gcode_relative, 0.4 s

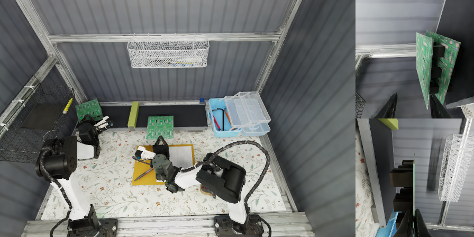R 339 20 181, 100 8 -5, 4 2 100, 2. L 504 425 140, 90 42 -11, -10 -3 -99, 41. Camera -118 -56 891, 63 -1 -78, -3 -100 -1

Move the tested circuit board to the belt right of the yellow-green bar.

T1 G91 G1 X89.4 Y44.8 Z-13.5 A0.2 B1.3 C-0.9 S0.0
T2 G91 G1 X9.1 Y2.4 Z-15.1 A0.1 B0.6 C-0.4 S42.3
